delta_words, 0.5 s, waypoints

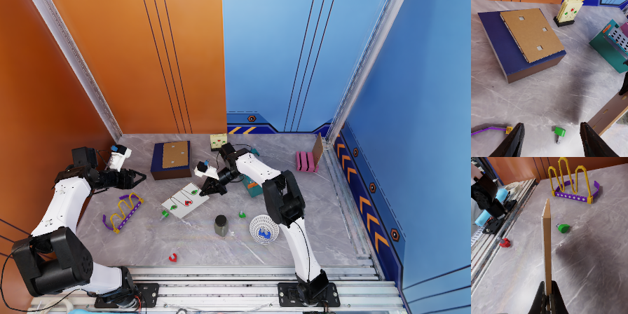R -130 759 466, -80 46 -38, -28 27 92, 5. L -369 681 488, 49 66 57, 87 -32 -38, 57. Camera 879, 0 76 65, 100 0 0

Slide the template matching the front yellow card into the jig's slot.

R up 2 away 1 tipaway 0 close 5 L right 56 down 7 near 35 tipaway 8 cw 27 tipright 4 close 1
